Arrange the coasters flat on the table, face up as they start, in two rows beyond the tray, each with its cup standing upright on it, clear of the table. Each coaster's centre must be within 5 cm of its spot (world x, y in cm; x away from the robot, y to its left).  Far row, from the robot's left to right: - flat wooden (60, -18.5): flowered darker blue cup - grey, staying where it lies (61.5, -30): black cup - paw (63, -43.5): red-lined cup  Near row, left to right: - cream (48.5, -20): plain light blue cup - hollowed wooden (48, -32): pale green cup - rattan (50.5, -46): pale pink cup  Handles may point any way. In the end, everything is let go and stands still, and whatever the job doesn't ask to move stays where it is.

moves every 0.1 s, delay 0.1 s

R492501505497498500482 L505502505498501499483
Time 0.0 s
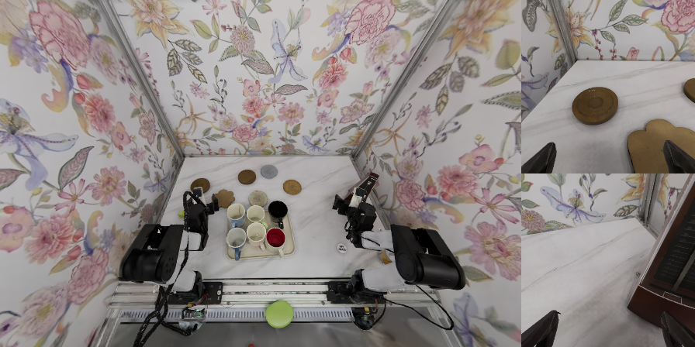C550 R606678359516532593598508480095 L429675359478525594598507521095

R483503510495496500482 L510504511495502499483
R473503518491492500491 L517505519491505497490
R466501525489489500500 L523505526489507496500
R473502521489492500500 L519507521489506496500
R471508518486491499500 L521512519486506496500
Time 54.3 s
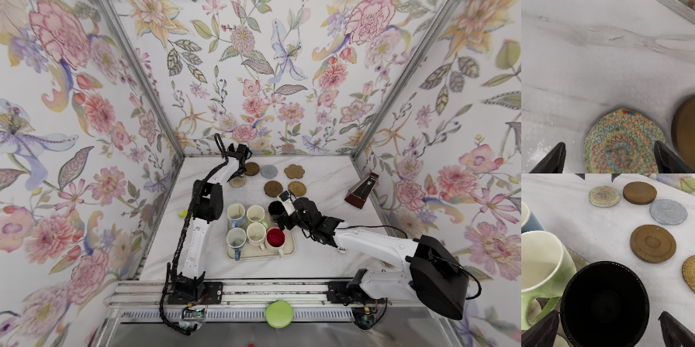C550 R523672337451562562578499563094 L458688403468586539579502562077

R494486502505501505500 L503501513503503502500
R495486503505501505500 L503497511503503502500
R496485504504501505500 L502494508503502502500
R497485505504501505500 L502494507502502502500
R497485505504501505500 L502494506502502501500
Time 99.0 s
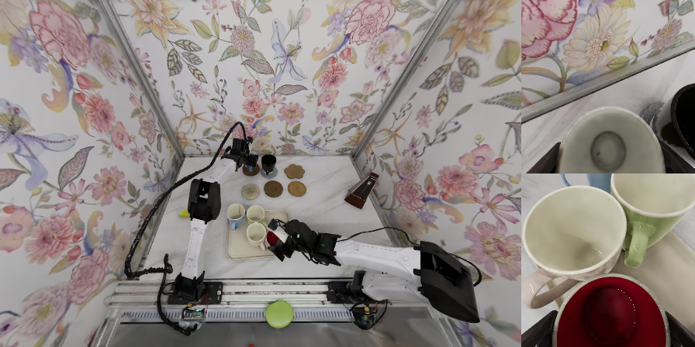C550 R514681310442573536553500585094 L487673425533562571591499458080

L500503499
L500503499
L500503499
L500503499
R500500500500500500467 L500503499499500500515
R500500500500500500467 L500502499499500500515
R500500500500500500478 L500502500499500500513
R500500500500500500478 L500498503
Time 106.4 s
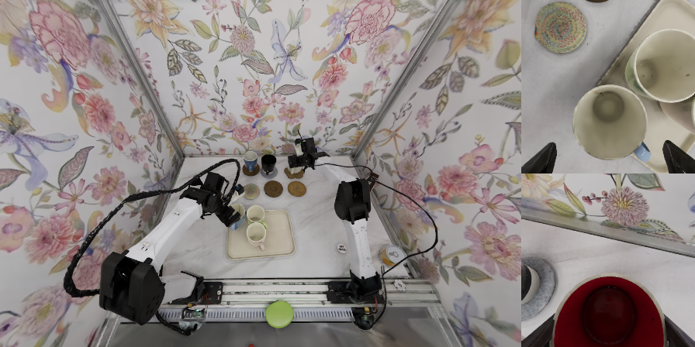C550 R551676420483573566597500524084 L469667334531591527567499426094

R500498499
R499498499
R499498499
R499498499
R499498499
R499498499
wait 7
R501502499 L503505503
R501506499 L506511505
R501506499 L506510505
R500508499 L506511507
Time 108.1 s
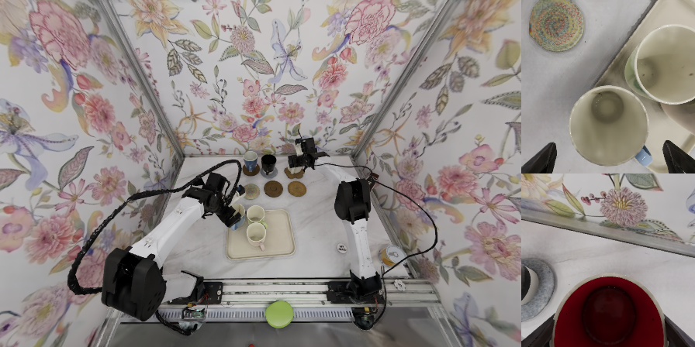C550 R551676420484573566597500523084 L470670334531592524566498425094

R500510498 L506508509503499499500
R500511498 L507508509503499499500
R501511498 L506508508
R501508499 L505505508503499499500
R500508500 L505505508503499499500
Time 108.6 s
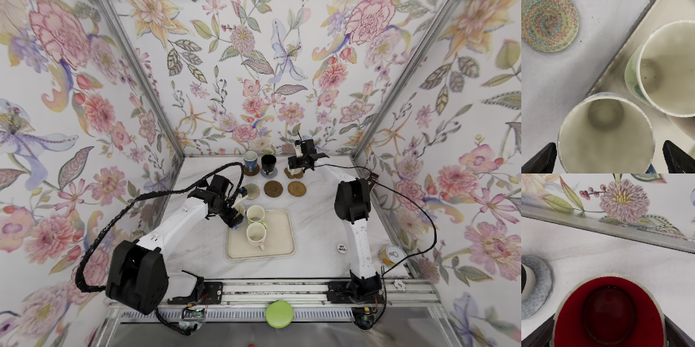C550 R551678420484574566597500523084 L472674335531592524566498425094

R500509500 L505505508
R500511499 L505507508
R500510499 L504505507
R500508499 L503502505
R500506500 L503499504
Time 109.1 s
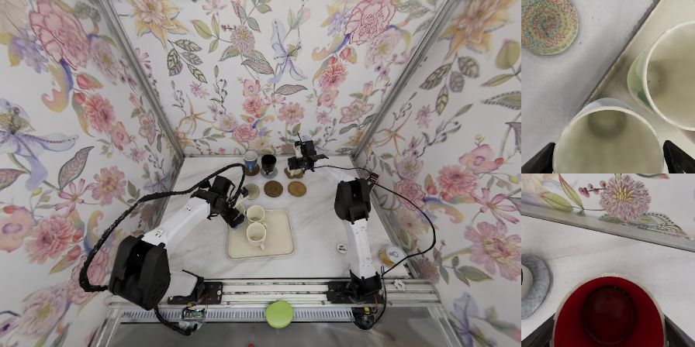C550 R551680420484573566597500523084 L473676336531592525566498425094

R500506499 L502499504
R500506499 L502499504
R500506499 L502499503
R500505498 L501499503
R500505497
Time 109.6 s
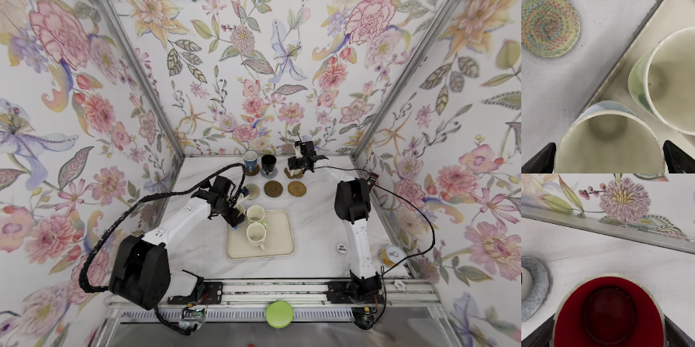C550 R551680421484572567597500523084 L473676337531591526566499425094

R501505497
R501505496
R500505496
R501505496
R501505496
R501505496
R500505497
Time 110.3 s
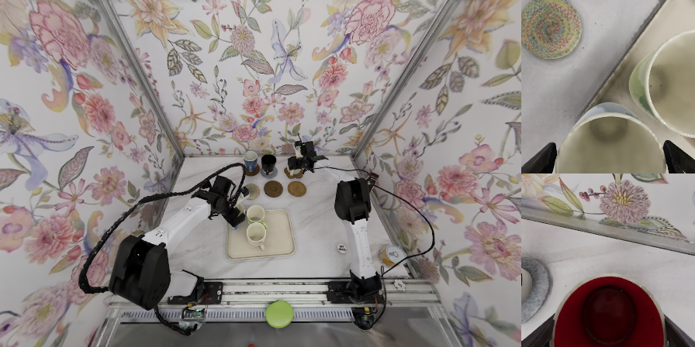C550 R551680421483571568597500523084 L473676337531591527566499425094

R500504497
R501504497
R501504497
R501504497
R500504497
R500504497
R500504497
R501504498
R500504498
R500504499
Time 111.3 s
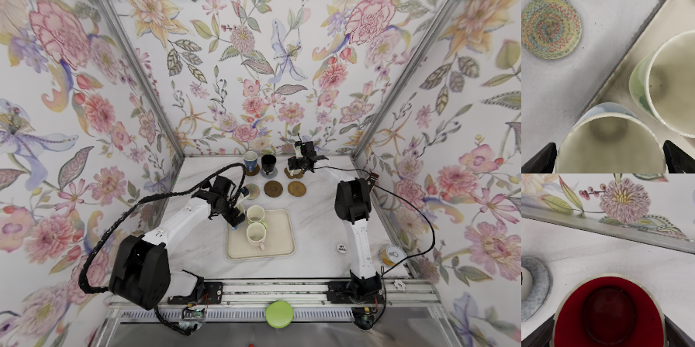C550 R551680420484572567597500523084 L473676337531591527566499425094

R500503499
R501503499499500499514 L500500499500500500465
R500503499499500500512 L500500499500500500465
R500502500500500500510 L500499499500500500479
R499498504 L500500499500500500479
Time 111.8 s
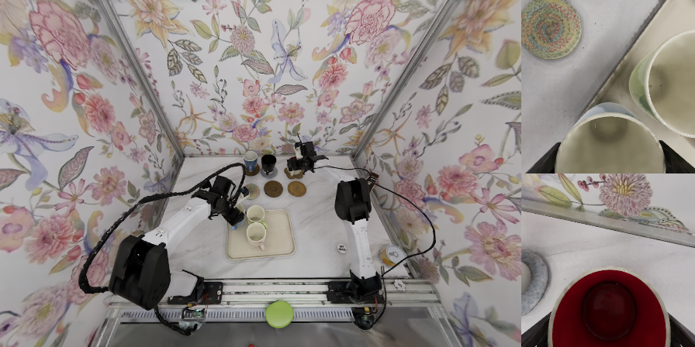C550 R552682418484575564597500523094 L473676337531591527566499425081

R499493502504500501500 L500496499500500500479
R500489498504500501500 L500493499
R501484492503500501500 L500489499
R502473490505500501500 L499485500
R501462488507500501500 L499481500
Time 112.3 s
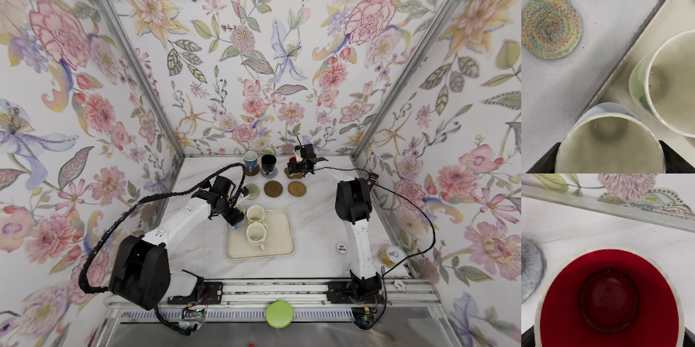C550 R553685414485577561597500523094 L473676337531592526566499425081

R500459486508500502500 L500478502
R498459479507501502500 L501474506
R496462473507501501500 L502472510504500498490
R494469479506502501500 L503473511505500498490
R488472478506502501500 L502475512505500498490
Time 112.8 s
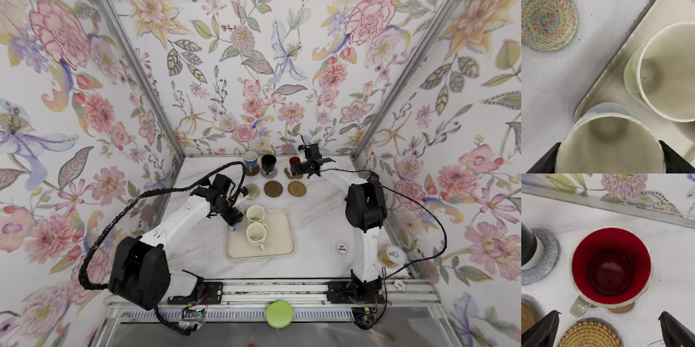C550 R554674404485576563597499524094 L472673335529593522566497425081

R484475475506503502500 L501477511505500498490
R483479466504504501500 L500476512505500498490
R486480477505504502500 L500478512505500498490
R485479479506504502500 L500478515505501498490
R486483476506505502500 L499478517505501498490
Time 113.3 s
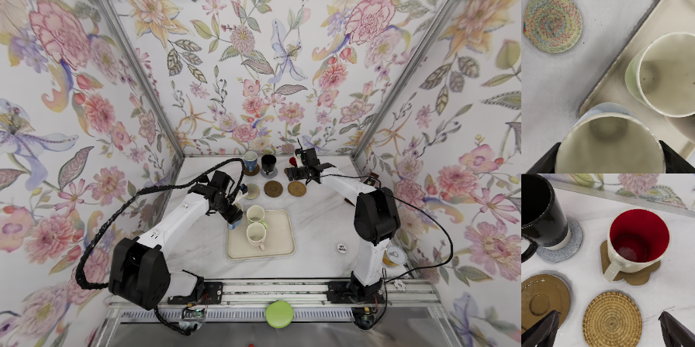C550 R547670392485576564597499524094 L472670336529593523567497426081

R484487468505506502500 L499478519505501498490
R484486475505505502500 L500481517504501497490
R483483477506505503500 L501483518504502497490
R485485476506506503500 L502483519503502497490
R484488468505507502500 L503482523503502497490
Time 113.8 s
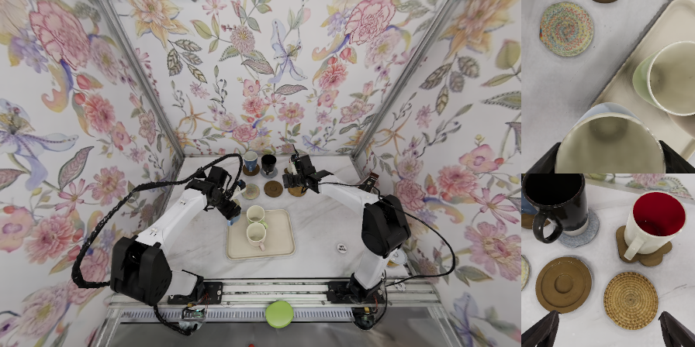C550 R541669379487576564598498521094 L469667340528593524568498427081

R485488474505506502500 L504483521504502497490
R485487475505506502500 L506483522504502497490
R487489473505507502500 L508483524503502497490
R486491466504507502500 L509482529504502496490
R488492471503506502500 L508483526504501496490
